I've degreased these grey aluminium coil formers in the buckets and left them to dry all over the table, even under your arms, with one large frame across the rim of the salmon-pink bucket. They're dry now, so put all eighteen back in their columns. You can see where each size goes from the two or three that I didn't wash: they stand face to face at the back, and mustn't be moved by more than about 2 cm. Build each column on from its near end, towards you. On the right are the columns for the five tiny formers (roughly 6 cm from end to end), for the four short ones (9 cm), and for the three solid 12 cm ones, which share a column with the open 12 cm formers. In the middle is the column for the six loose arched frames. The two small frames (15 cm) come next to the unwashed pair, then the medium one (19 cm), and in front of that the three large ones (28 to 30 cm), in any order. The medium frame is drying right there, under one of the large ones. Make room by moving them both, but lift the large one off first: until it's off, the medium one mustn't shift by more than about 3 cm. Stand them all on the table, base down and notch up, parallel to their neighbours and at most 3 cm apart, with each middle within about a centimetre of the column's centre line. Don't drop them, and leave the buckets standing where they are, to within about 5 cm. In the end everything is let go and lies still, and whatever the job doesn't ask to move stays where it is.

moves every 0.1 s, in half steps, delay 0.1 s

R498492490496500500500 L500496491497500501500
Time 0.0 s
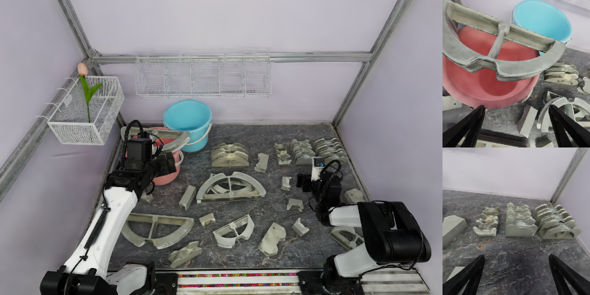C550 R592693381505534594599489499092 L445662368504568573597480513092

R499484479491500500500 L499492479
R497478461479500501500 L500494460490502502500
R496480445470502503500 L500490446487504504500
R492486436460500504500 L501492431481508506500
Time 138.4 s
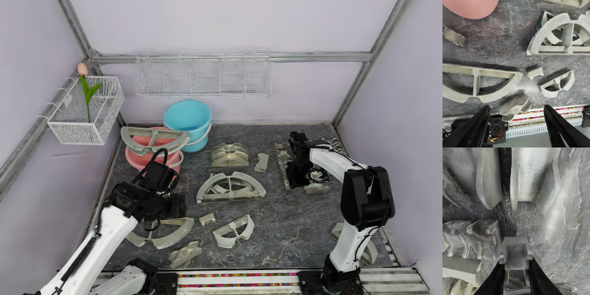C550 R572704369495600505507505400032 L461672327518594531598480505078

R522524482488502492490 L481500484497494505500
R521520481488502492490 L485502486497496505500
R521518479488502492490 L485502486497496505500
R521518479488502492490 L485504486497496505500
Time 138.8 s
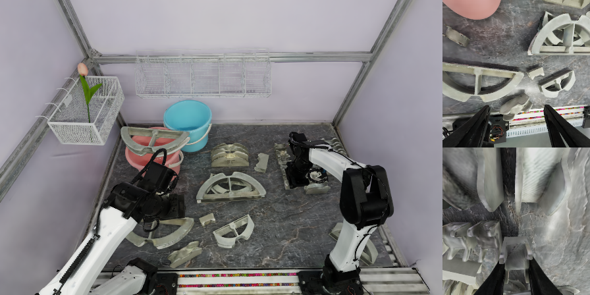C550 R572705370495600505506506400032 L460672326517594531598480506078

R520518479488502492490 L487504487497496505500
R520516479488502492490 L487504489496496504500
R515514479488500492490 L491504491
R511508483492500494490 L496504496
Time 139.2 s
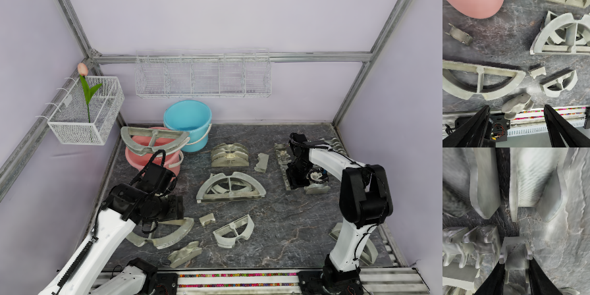C550 R573707369497600503505503400032 L459672325515594531598482507078

R507504490496500496490 L498502499
R503500495
hold
hold
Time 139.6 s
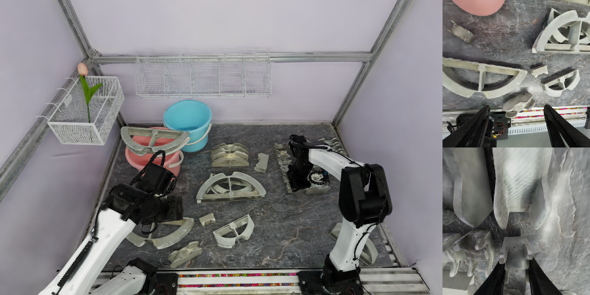C550 R574708367499600500505500400032 L458672324514594530598483508078

hold
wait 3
R499500506503498499490
R499502511505498498490
R498508513
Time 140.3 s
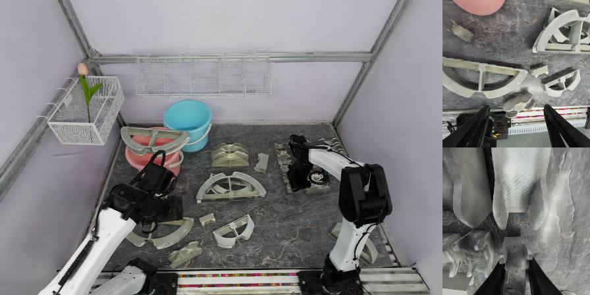C550 R575708367499600500505500400032 L458672325514595529598483508078

R498512513
R499512511
R501512507502500501490
R499508506
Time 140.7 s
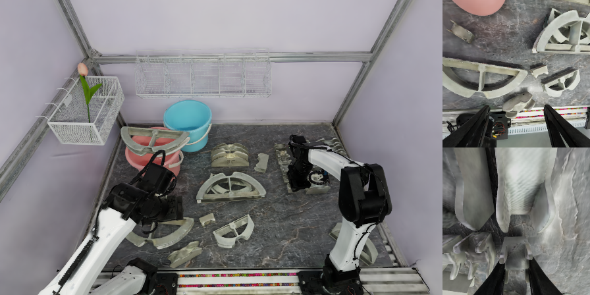C550 R575709368500600501505501400032 L458672325514594529598483508078

R499506506
R497506505
R499506506
R497504505
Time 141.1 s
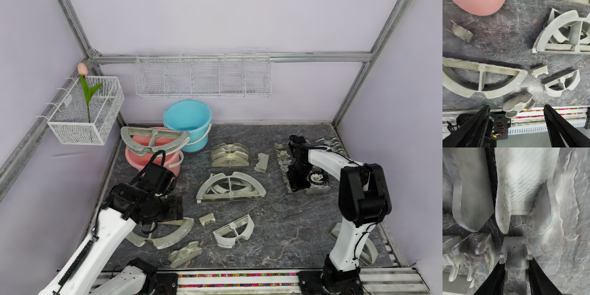C550 R575709368500600501505501400032 L458672325514594529598483508078

R498502504
hold
hold
hold
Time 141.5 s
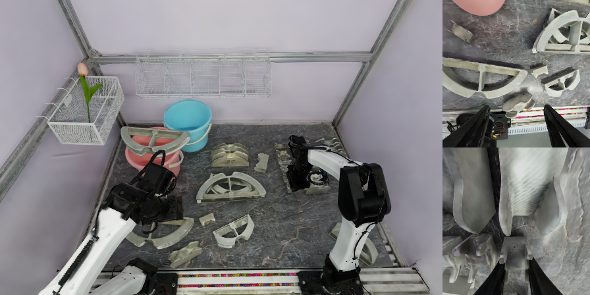C550 R575710369500600501505501400032 L458672325514594530598483508078

hold
R500502500500500500514
R500504500500500500509
R498504499500500500508
hold
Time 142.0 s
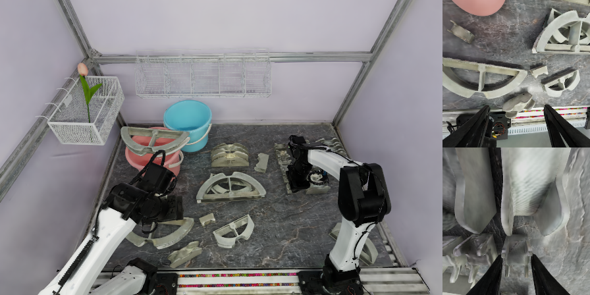C550 R575710369500600502506502400041 L458672325514594530598483508078

R499488497
R501472498
R498444495496494498500
R494414495495488497500
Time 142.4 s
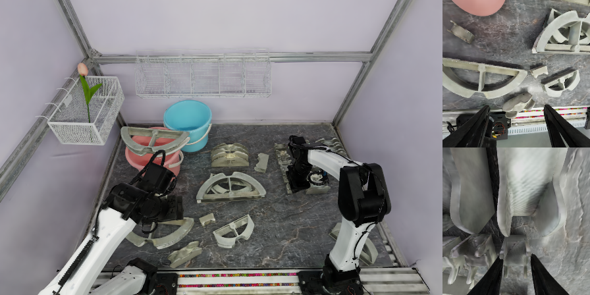C550 R575709368500600501506501400040 L458672325514594530598483508078

R479404498498474495500
R467408495499460493500
R453428492502452492500
R446442500504448491500
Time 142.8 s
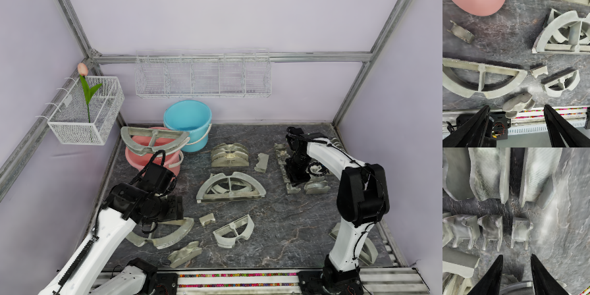C550 R571699370501600500518500402040 L458672325514594530598483508078

R444454505509446491506
R439460510509446491506
R437470509509444491506
R435474510509446491500
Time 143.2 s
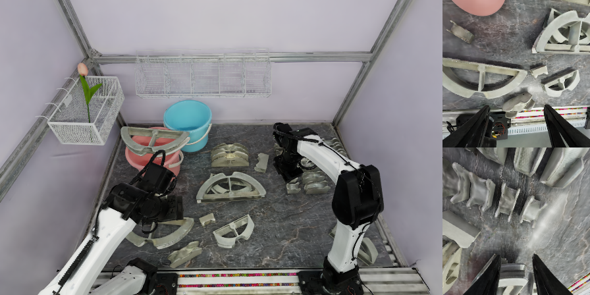C550 R560693371503600505544503410046 L458672325514594530598483508078

R434480507507446490500
R433480504507446490500
R431480504509444491500
R430480501509444491500
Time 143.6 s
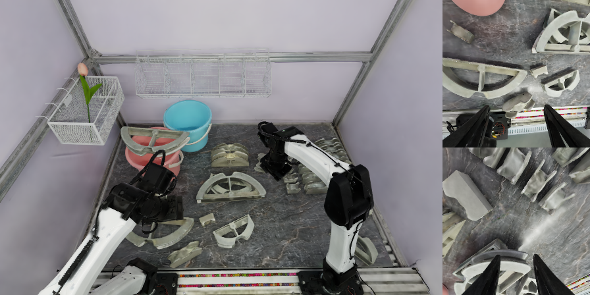C550 R548690371503599510568505427048 L458672325514594530598483508078

R429482498509446491500
R428482497511446492500
R428482496512446490500
R427482495512446490500
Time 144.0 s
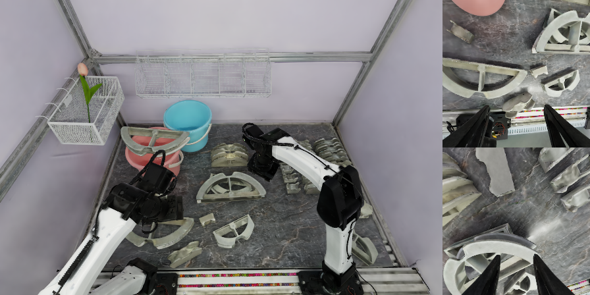C550 R537689369503599514586505449048 L458672325514594530598483508078

R425482494513446491500
R424484491513446493500
R421486487513446493500
R422484490514448494500
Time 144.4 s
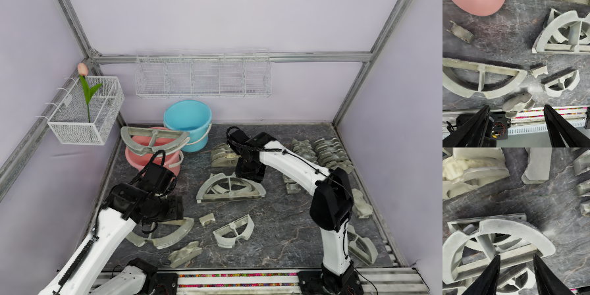C550 R525688366502598519597503475048 L458672325514594530598483508078

R441486497513462496500
R449490499513468497500
R454494502512474499500
R453494504511476501500
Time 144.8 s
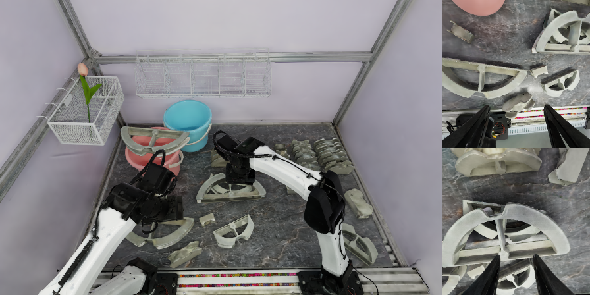C550 R516687363500598521600501494048 L458672325514594530598483508078

R453494501510478503500
R462492505512484504500
R473496509509492504500
R480502513507496504500
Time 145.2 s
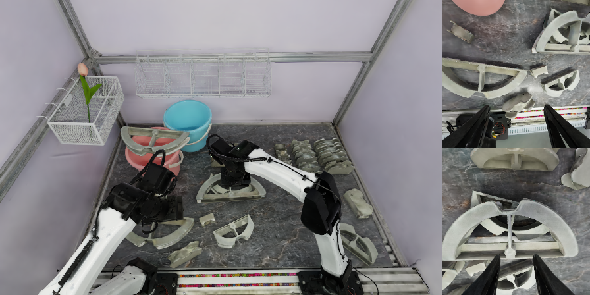C550 R511688361499597523600500506048 L458672325514594530598483508078

R484508510
R486514506
R487518503502500501500
R490520502
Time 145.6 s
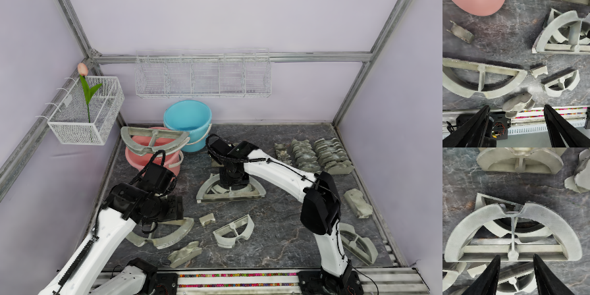C550 R510689362498597524600501507048 L458672325514594530598483508078

R490514502
R490510502
R490506502
R490506502
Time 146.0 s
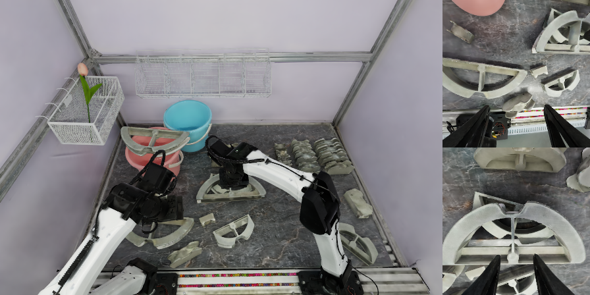C550 R510690362498597524600500507048 L458672325514594530598483508078

R490506502
R491506500
R493504501
R497502501
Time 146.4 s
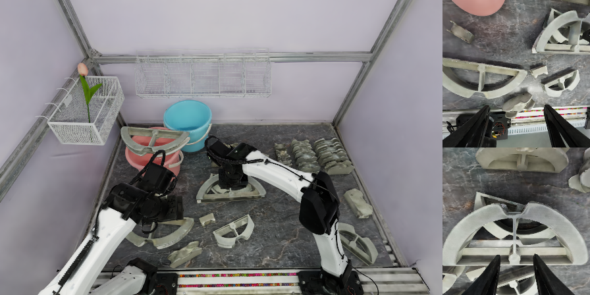C550 R509691362498597524600501507048 L458672325514594530598483508078

R499500502
hold
hold
hold
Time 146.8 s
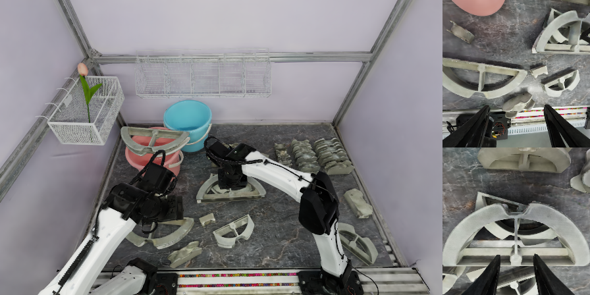C550 R509691362497597524600501508048 L458672325514594530598483508078

R501512512502504501500
R501526521504510502500
R500538522504508502500
R498540521504506502500
R497532519
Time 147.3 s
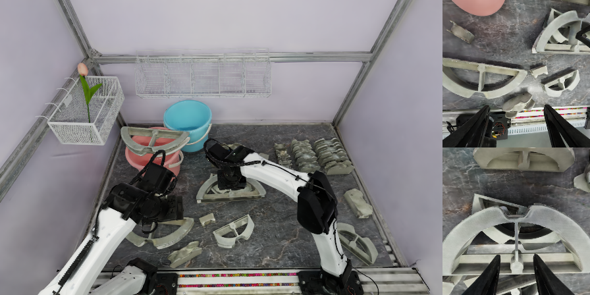C550 R508695363498597525600500506048 L458672325514594530598483508078

R496522521
R497516519
R500516513501500503500
R503518508
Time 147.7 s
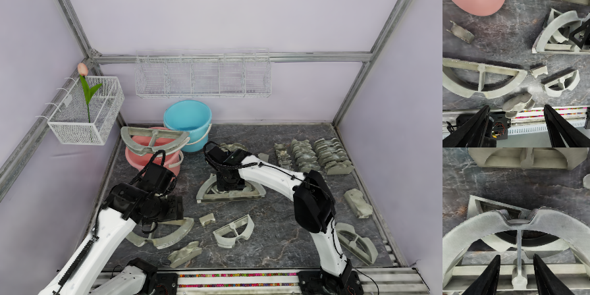C550 R507699364498596526600501506048 L458672325514594530598483508078

R504518504498500499500
R504516504
R503512504498500499477
R503506504498500499477
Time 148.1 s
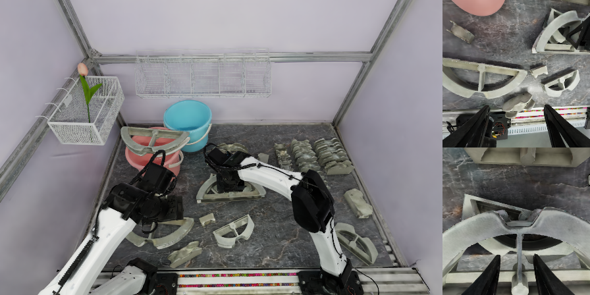C550 R507702364498597526600500506043 L458672325514594530598483508078

R503502504498500499487
R503500504
R502498505
R502496505
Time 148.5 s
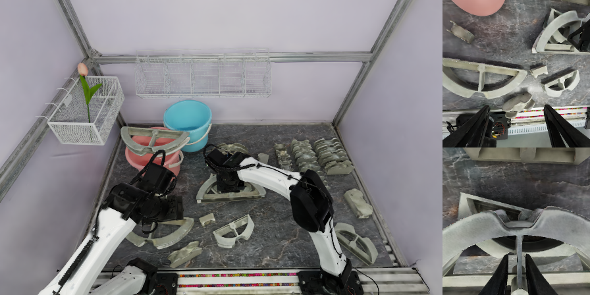C550 R508703364499597525600500506026 L458672325514594530598483508078

R502496505
R501496507
R499494506
R497494505
R495496502
R496498498
